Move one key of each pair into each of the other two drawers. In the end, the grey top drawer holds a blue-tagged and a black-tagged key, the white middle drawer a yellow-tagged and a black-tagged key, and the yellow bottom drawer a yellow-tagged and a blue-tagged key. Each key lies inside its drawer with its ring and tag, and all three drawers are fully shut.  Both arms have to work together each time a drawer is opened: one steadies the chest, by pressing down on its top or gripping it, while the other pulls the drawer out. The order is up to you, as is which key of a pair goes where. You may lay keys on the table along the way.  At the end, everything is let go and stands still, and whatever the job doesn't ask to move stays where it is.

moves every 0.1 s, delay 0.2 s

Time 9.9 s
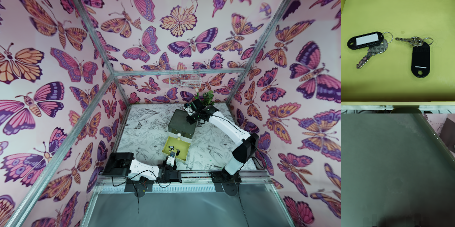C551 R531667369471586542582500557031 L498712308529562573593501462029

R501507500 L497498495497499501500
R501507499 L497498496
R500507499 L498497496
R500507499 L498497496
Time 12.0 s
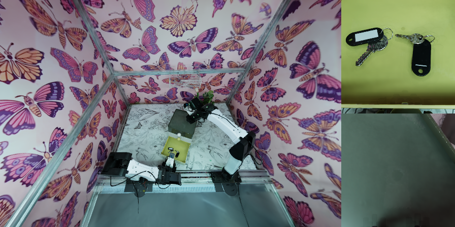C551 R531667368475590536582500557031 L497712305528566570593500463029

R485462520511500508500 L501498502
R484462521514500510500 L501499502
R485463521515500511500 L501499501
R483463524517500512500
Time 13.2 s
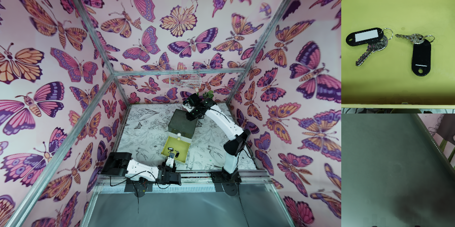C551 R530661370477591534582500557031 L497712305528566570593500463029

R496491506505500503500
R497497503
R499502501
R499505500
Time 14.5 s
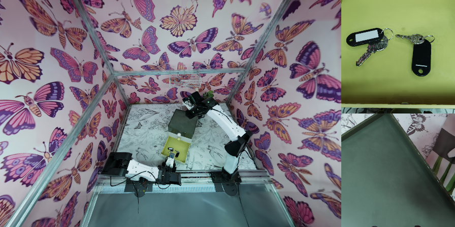C551 R528656373472587541582500557031 L497712305527565571593500463029

R500505499 L498503499498500501511
R501504499 L494508496496500503500
R500502500 L491505490495501504500
R500502500 L488502485494501504500
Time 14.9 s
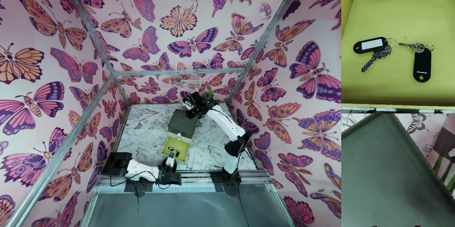C551 R528657372472587540582500557031 L497710307527561575594502465046

L487495479492502504500
L485490476489501504500
L482481480486502505500
L478478485483503507500
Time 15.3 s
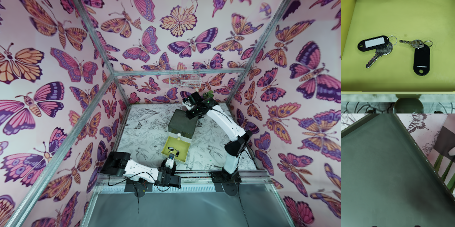C551 R528657372472587540582500557031 L496706304527561575593504463046

R500501499499499500500 L470480501480502509495
R501501496498498500500 L466485515478501511495
R497498486499492498500 L464494529479502512493
R493495477500485496500 L470500531480506510495
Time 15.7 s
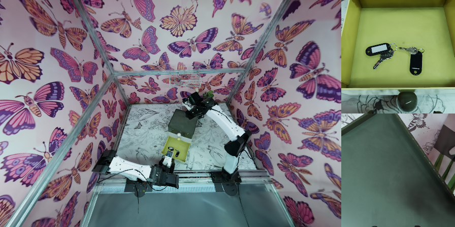C551 R529658372473588539582500557031 L493694304528566570593498464043

R484491459502473493500 L473506528483511507500
R479486444504463490500 L478507524486516503500
R477485433505455488500 L482506522491518498500
R479484429507452488500 L483508522495520495500
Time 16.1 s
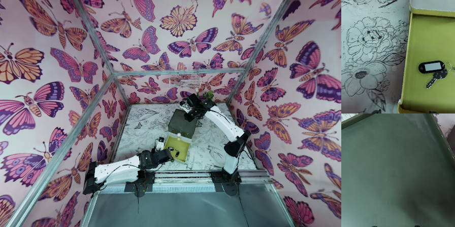C551 R525659366473590534571495570031 L477689321513575565597504475038

R478490431507450489500 L489511517496520495500
R477497434507450490500 L496509514498520494500
R477512442506450490500 L508506508499519492500
R479524449505450489500 L512506504499517491500
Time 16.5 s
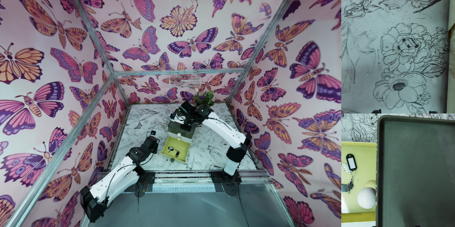C551 R514657344470592524528484595031 L462689331510577563597507476038

R483538457503450488505 L516506499498514492500
R483546464502450489505 L517506497498511492500
R484558469500449489500 L518506496498509491500
R484567472499449489500 L518505496498507491500
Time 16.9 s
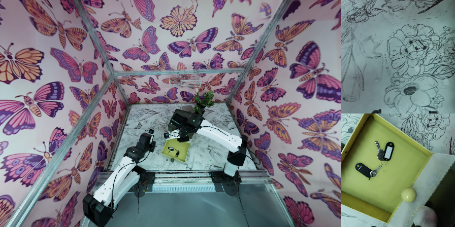C551 R508668328476596513475481595034 L459690334513578562595508469038

R490571480496451491500 L517505496498507491500
R496570487493454493500 L517505497498507491500
R503555496492463497500 L517505497498507491500
R508543500491471500500 L516504497498506491500
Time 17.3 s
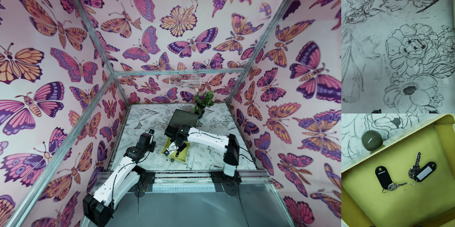C551 R505690319489599501431492572035 L459691334514578561594508468038

R511526503492481501500 L514501497499505492500
R512517503493488500500 L512500498499504494500
R507509500495493500500 L508500498499503496500
R505505496495496500500 L505500498499501497500
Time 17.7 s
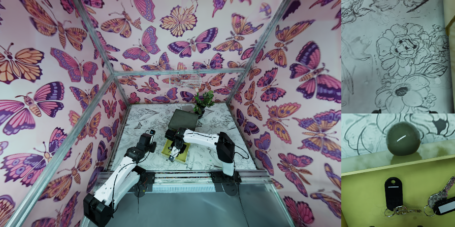C551 R508705320494600492414499550035 L461692333520578560593503464038

R504502495495498500500 L502500499
R504502495495500500500
R505502495495500499500
R505502495495501499500
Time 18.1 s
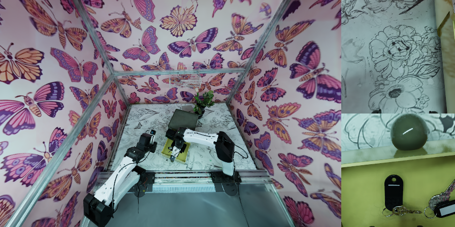C551 R508706321494599491411499546035 L463692333523577559593501462038

R505502495496501499500
R505501496497501499500
R504501497
R503499499
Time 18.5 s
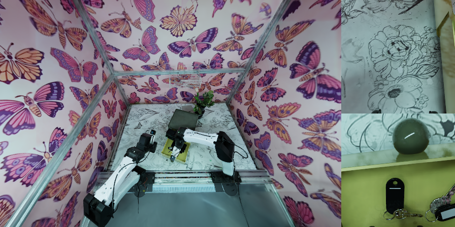C551 R508706320494599489411499546035 L463692333524577559593500463038

R502499500
hold
hold
hold
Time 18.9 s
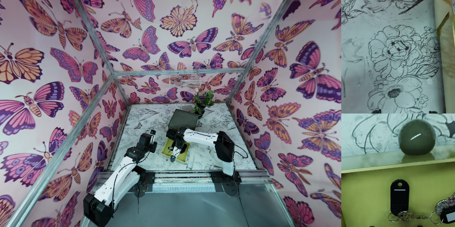C551 R509707319494599487411501546035 L463692333524577559593500463038

hold
R493506499501501501500
R486513498502503502500
R486521498502503502500
R488528499501502502500
R493525498501501501500
R495520499501500500500
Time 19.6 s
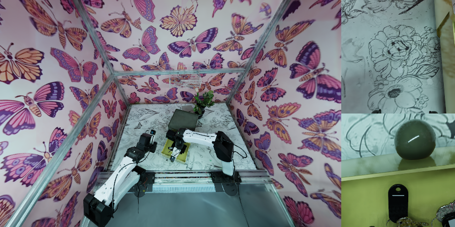C551 R509710319494599487412501548035 L463692333523577559593500463038

R494511500
R493506500
R493504500
R494503500
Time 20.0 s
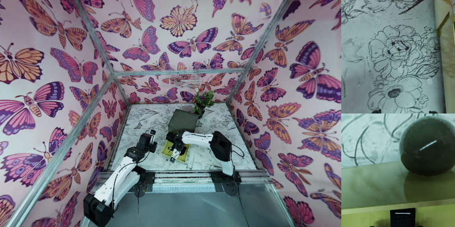C551 R509715318496599486412503548035 L463692333523577559593500463038

R494503500
R494503500
R495502500
R497502500
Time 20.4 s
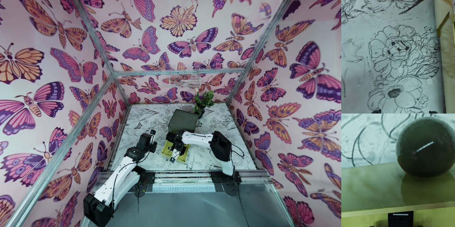C551 R508716318495599487412502548035 L463692333523577559593500463038

R498500501
hold
hold
hold
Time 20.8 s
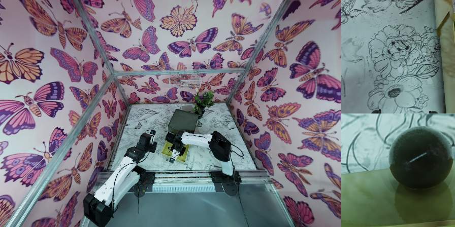C551 R507716318494599487412501548035 L463692333523578559593500463038

R499502502501500501500
R498504502
R499506501
R501508500
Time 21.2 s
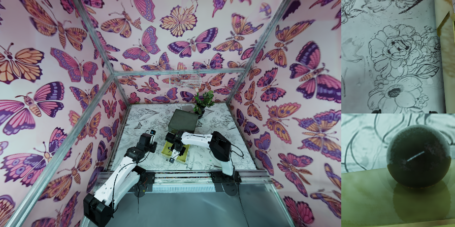C551 R507717318494599488412501548035 L463692333523578559593500463038

R503508499500500500495
R504508499500500500495
R506509498499500499491
R508509497499500498491
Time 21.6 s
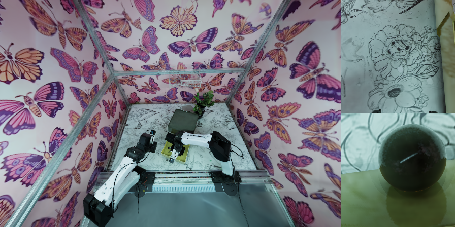C551 R507717319493599488412500548033 L463692333523578559593500463038

R509506496498500497491
R510505496498500497491
R509500497498500496491
R508496497498500496491
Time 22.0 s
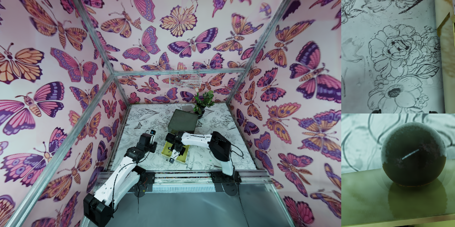C551 R507718318493599488412499548021 L463692333523578559593500463038

R509488498499501495495
R511482498499502494495
R511465496503509495495
R507446495508515498506
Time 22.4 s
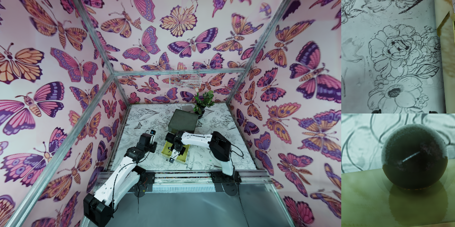C551 R507717318495599488413501549020 L463692333523578559593500463038

R507437494511524503500
R508433494512531508500
R525446497508540511500
R542463497503547511500
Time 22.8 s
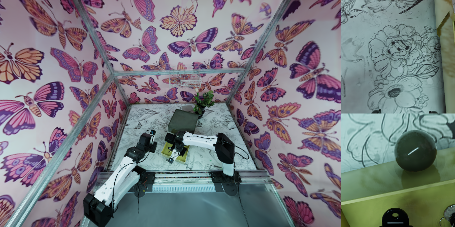C551 R509706316496600495420499560020 L463692333523578559593500463038

R556482498500551511500
R555488504499554513500
R554495508500555515500
R552499509501555516500
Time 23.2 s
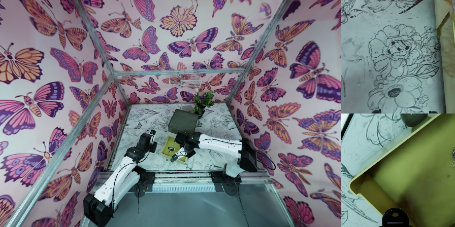C551 R523696313487599503453491588020 L463692333523578559593500463038

R552503508501554516500
R551504509501554516500
R547505512501553515500
R544506514501553513500
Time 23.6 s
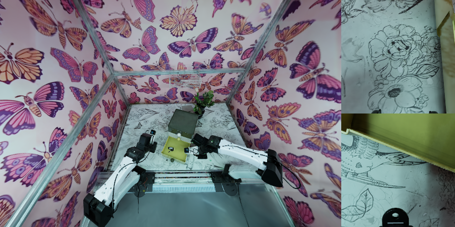C551 R544698312481598511506490599020 L463692333523578559593500463038

R536508521499551509500
R530510528496550506500
R520513534494547502500
R514516537493544499500
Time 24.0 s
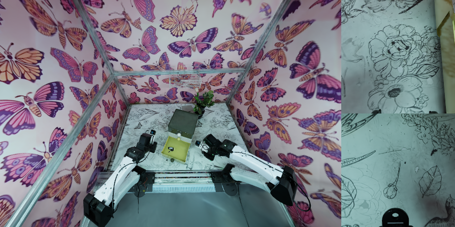C551 R560702315482596519558495582020 L463692333523578559593500463038

R506518534495535499500
R500516533498529500500
R496511529503519503500
R495511523505511503500
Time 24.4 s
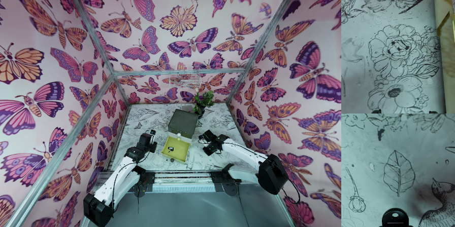C551 R566711321495599509586500552020 L463692333523578559593500463038

R496508516506506503500
R500509508504503502500
R502506505503502501500
R501502505502502501500
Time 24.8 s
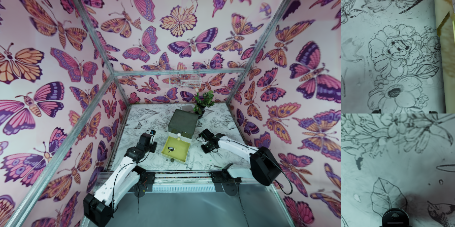C551 R565716325495599509591500542020 L463692333523578559593500463038

R500499507503502501500
R500498507503501501500
R500497507503501501500
R501497506503501501500
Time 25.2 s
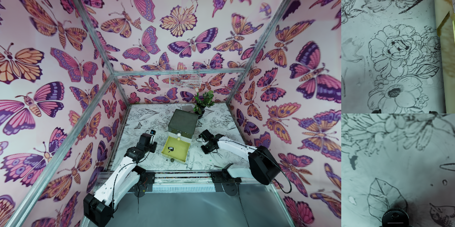C551 R565718325496600508591500541020 L463692333523578559593500463038

R501497506503501501500
R500497504
R500498503
R500498502
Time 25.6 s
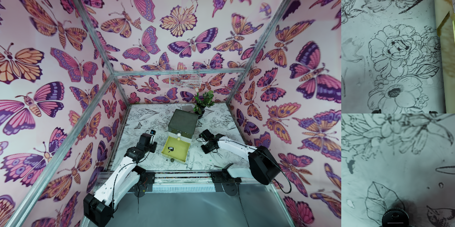C551 R565717326495599509592501540020 L463692333523578559593500463038

R500498501
hold
hold
hold
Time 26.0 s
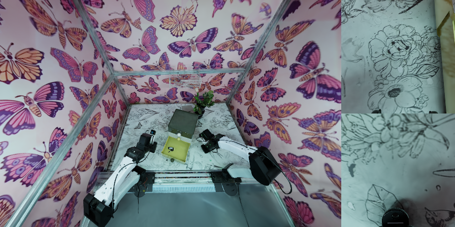C551 R565717326495599511592500540020 L463692333523578559593500463038

hold
R499503500
R499506502501500500500
R500506500500500500517
R501505498499500499517
R502503495497500499511
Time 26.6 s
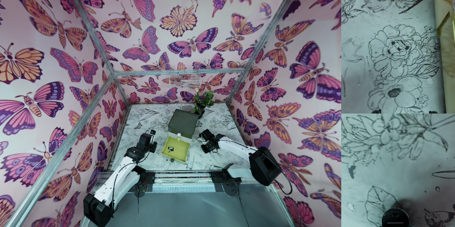C551 R565717327494599512592500540022 L463692333523578559593500463038

R503503493496500498500
R504494492496500498500
R504484492496500498500
R500467492501498500500
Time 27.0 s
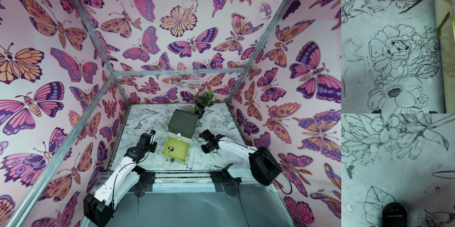C551 R565718326495599512592500540035 L463692333523578559593500463038

R494451494506496503500
R483449489515491509500
R473455481520485512500
R459466472521478513500
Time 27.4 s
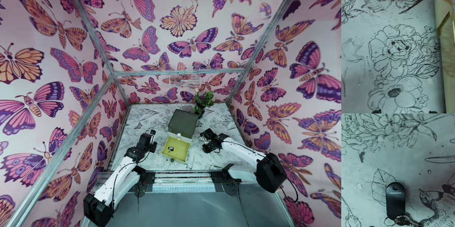C551 R565708325492598517591500542035 L463692333523578559593500463038

R451476468520474512500
R438483477515473510500
R429483490512475509500
R420485507509478507500
